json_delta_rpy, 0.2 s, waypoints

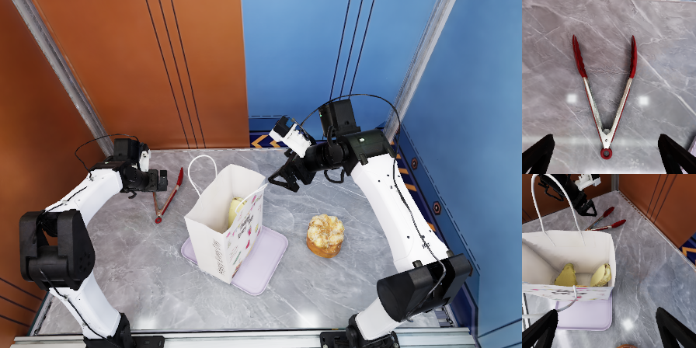R 334 -111 347, 36 69 -62, 88 -47 -1, 94. L 461 307 140, 55 1 -84, 3 -100 0, 94. Camera -141 -59 863, 66 0 -75, -2 -100 -1

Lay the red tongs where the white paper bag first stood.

{"done": true}
